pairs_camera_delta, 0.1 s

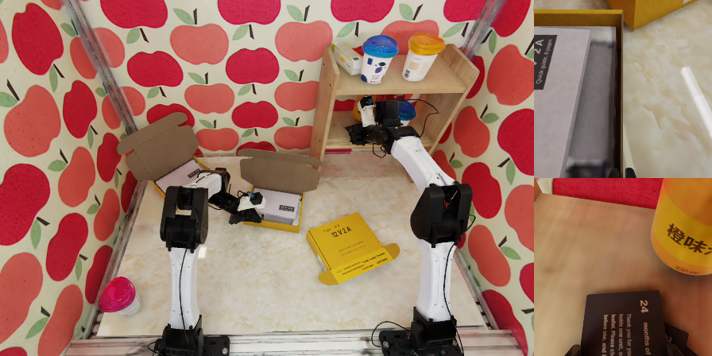R 322 -164 999, -16 -22 96, 98 -18 12, 51. L -32 143 976, 79 50 36, -19 75 -63, 3. Camera 888, -1 -64 -77

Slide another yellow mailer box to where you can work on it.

R: position x=-1 y=-5 z=-14 rotation rx=+0.1 ry=-0.3 rz=-0.3 grip=-3 | L: position x=+0 y=+0 z=+0 grip=-3
